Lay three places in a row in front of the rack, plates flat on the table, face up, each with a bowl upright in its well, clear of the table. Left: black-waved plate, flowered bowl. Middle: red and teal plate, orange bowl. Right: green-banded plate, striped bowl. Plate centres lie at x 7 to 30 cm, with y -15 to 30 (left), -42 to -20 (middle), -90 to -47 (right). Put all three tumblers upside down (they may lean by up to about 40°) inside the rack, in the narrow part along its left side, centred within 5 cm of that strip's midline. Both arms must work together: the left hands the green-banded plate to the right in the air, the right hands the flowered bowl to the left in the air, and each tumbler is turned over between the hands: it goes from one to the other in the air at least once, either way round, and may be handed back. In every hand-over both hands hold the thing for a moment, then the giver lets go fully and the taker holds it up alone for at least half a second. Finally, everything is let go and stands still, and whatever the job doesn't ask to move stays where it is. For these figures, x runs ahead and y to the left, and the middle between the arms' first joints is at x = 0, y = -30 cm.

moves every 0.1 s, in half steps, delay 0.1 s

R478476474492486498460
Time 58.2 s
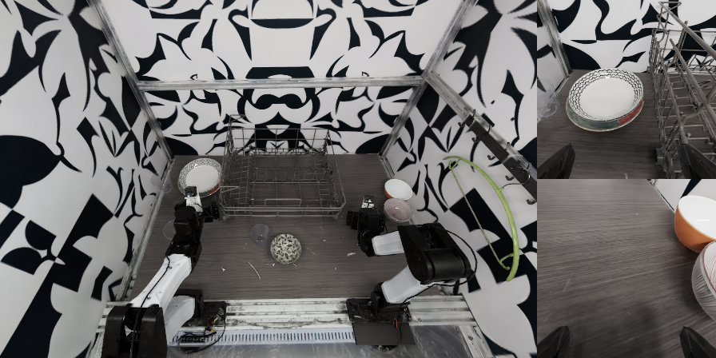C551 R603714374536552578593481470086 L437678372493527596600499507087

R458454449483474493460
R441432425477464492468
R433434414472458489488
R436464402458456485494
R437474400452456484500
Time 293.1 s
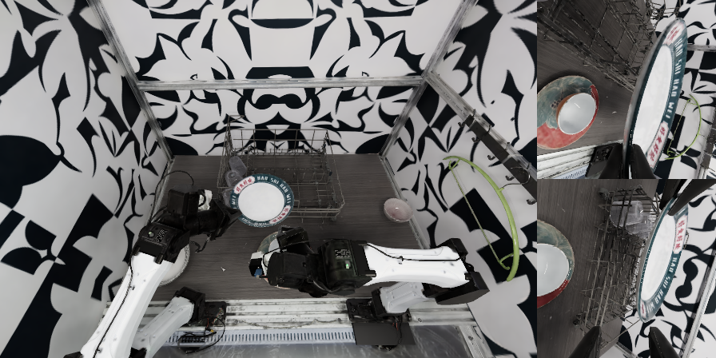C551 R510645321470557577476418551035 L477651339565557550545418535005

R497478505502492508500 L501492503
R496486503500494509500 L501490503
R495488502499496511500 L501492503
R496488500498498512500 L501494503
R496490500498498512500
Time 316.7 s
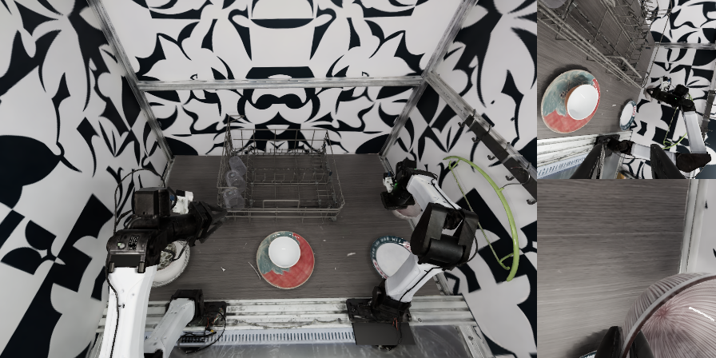C551 R624700370520597515598479502007 L467641331566556551545417533036

R475476422507506499493
R477482423507506499493
R477490418504508500493
R476496413502508501493
R476496413502508501493
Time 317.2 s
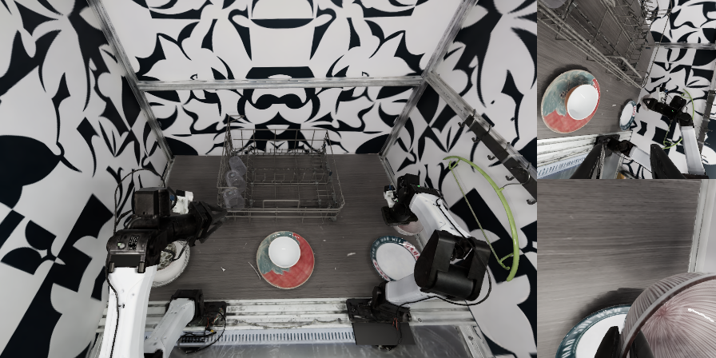C551 R619699354521596516598479501007 L467641331566556551545417533036

R475496410499508502493
R475498406497508501493
R475500406496508503493
R474516403495510502493
R477528411495510502493
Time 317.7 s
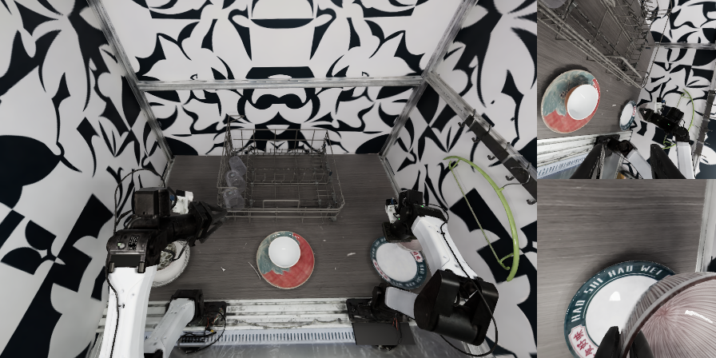C551 R614698338522596518598478498007 L467641331566556551545417533036

R482530430495508502493
R491536456495506502493
R496538479497506501493
R500540488
R502534497
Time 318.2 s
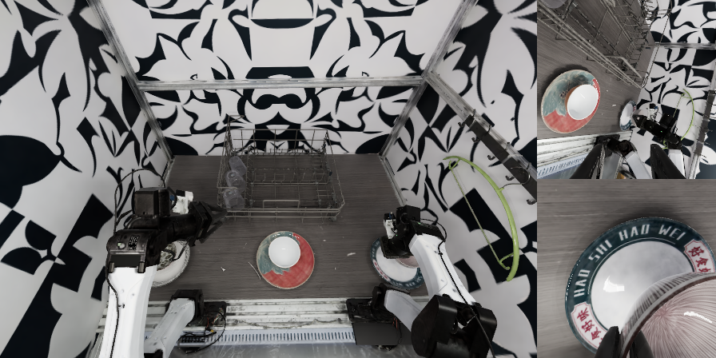C551 R611704327521597514598479497007 L467641331566556551545417533036

R503526504
R504522505
R503522504
R503516502
R502516501
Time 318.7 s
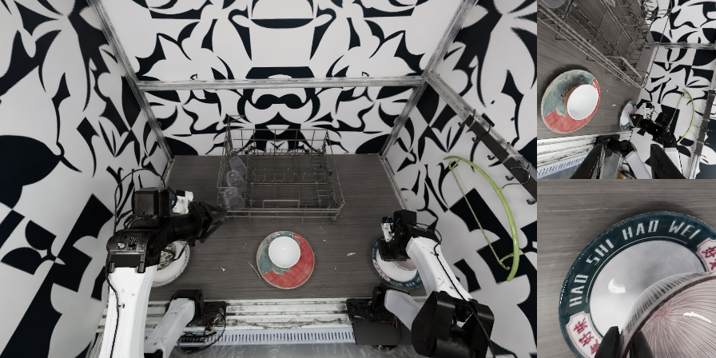C551 R611709327521597514598479497007 L467641331566556551545417533036

R502518501
R501522498
R501518498
R501510498
R502506501
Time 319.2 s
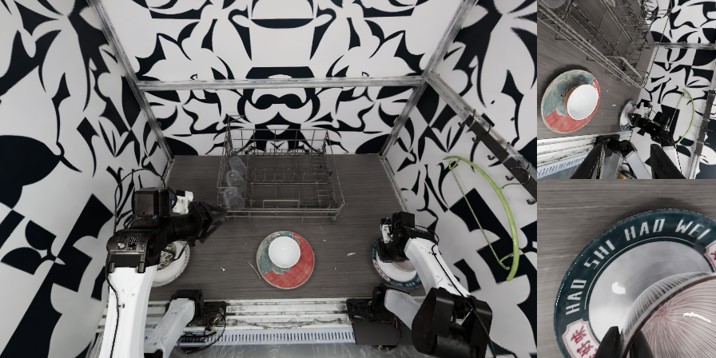C551 R611712327521597515598479496007 L467641331566556551545417533036

R501506498
R500506496
R500506496
R500504496
R498504495
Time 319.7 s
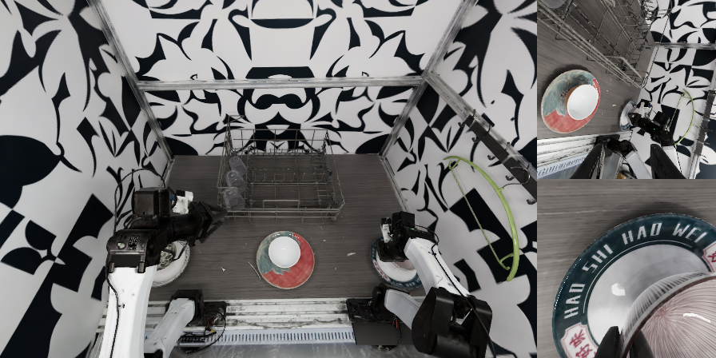C551 R611712328522596515598478495007 L467641331566556551545417533036

R498504495
R498504495
R497504494
R496504495
R496504495
R496504495
R496504495
R496504495
R496504495
R496504495
R497504494
R498502495
R498502495496498503529 L500500500500500500540
R497502496496498503529 L500500500500500500540
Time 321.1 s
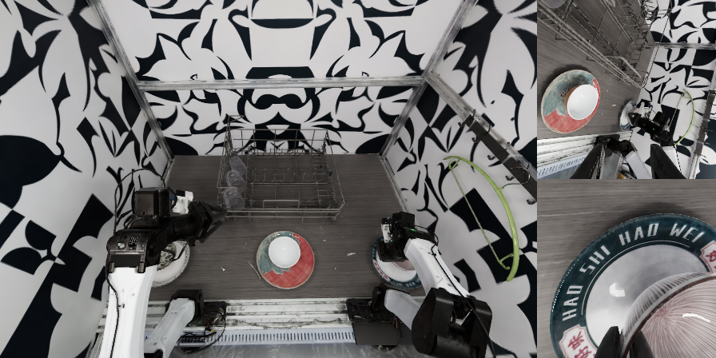C551 R612712328523596516597478494010 L467641331566556551545417533045

R499500497497498501522 L500500500500500500532
R503494506 L500500500500500500511
R503492511 L500500500500500500506
R503492511
R503492511
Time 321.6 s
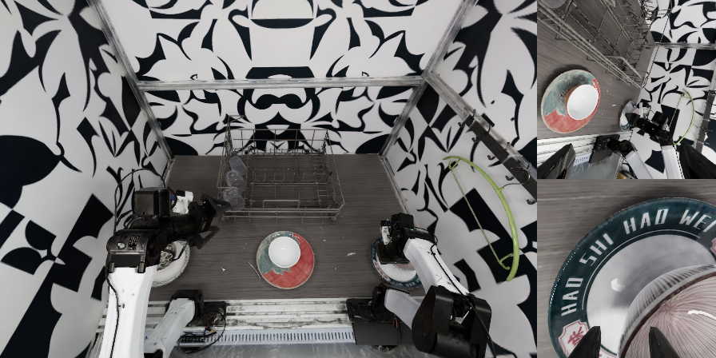C551 R611713326522597512598479495035 L467641331566556551545417533086

R503492511
R503492511
R503492511
R503492511
R502494508
R496472503
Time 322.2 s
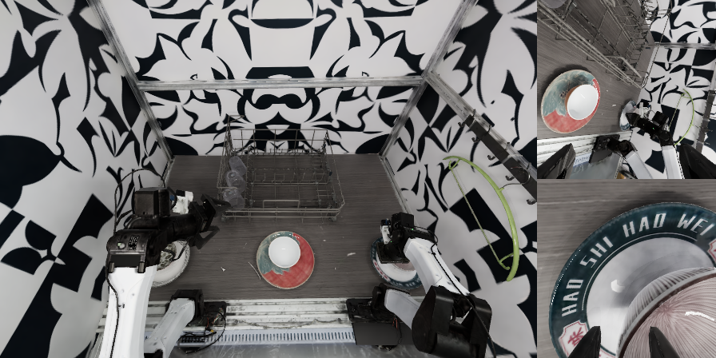C551 R611713326522597513598478495035 L467641331566556551545417533086

R490448497
R485428489
R480426478
R482432467489504503500
R484438463485504506500
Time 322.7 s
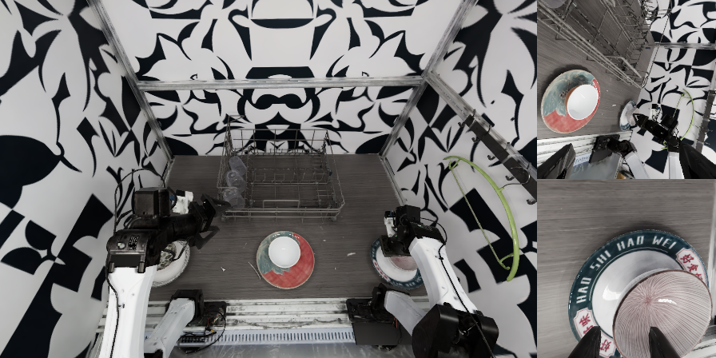C551 R611700329523595521597477495035 L467641331566556551545417533086

R486448467485504506500
R488458468486504504540
R489470471486502504540
R491476475486502504531
R494482478489502503511
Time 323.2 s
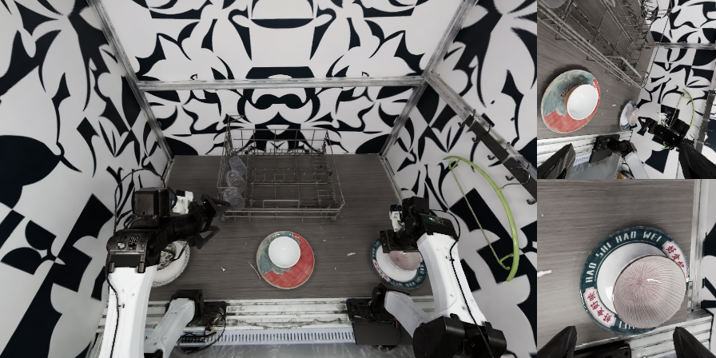C551 R609688328523595519597478495077 L467641331566556551545417533086

R495486481489502503506
R494490483489502503500
R494490485490502501500
R496490486492502502500
R496490486492502502500
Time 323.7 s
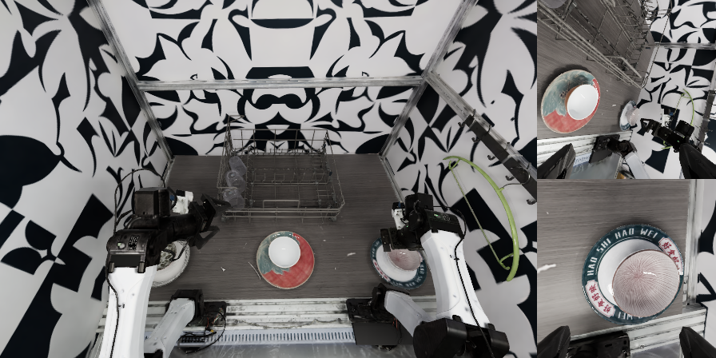C551 R609683327522596518597478495085 L467641331566556551545417533086

R495496488492502502500
R495502488492502502500
R495506488492502502500
R497506489493502501500
R496506491493502501500
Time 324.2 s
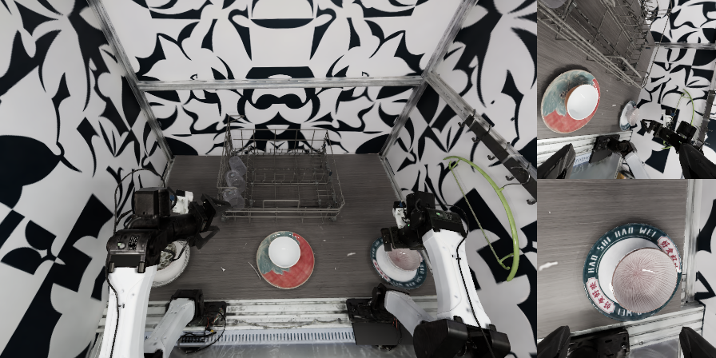C551 R609682326522596517598478495085 L467641331566556551545417533086

R496506491493502501500
R498506492495502502500
R499502493
R500502496
hold
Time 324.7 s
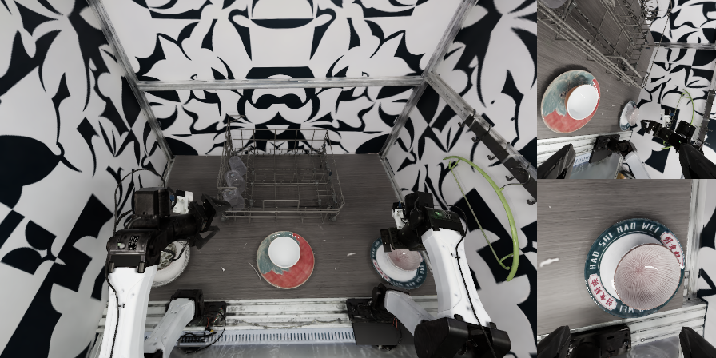C551 R608682325521597515598479495085 L467641331566556551545417533086

hold
hold
hold
hold
hold
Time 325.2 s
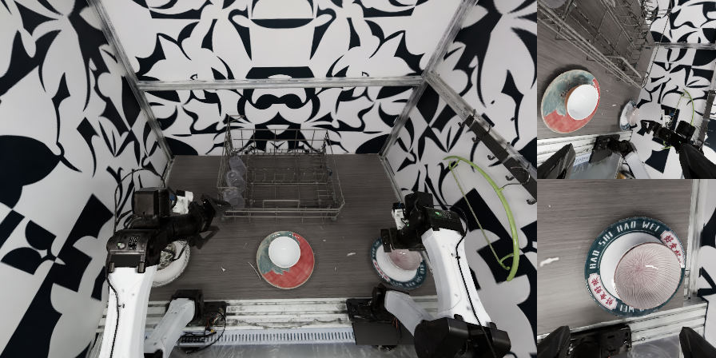C551 R608682325521597515598479494085 L467641331566556551545417533086

hold
hold
hold
hold
hold
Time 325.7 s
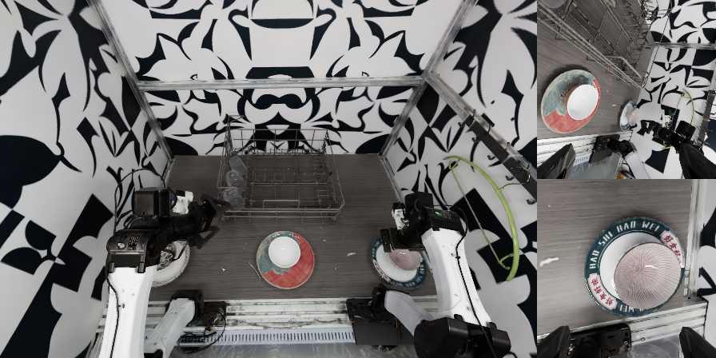C551 R608682325521597515598479494085 L467641331566556551545417533086

hold
hold
hold
hold
hold
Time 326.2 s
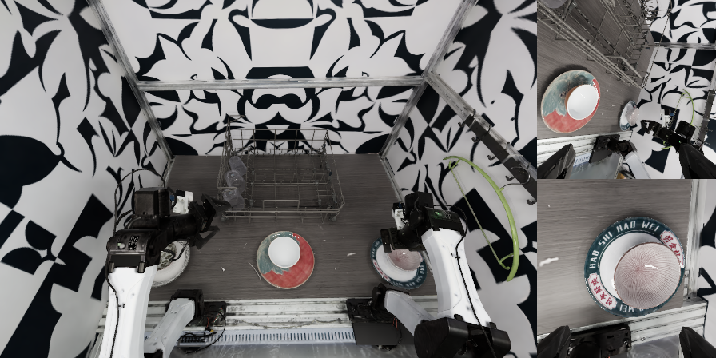C551 R608682325521597514598479494085 L467641331566556551545417533086

done
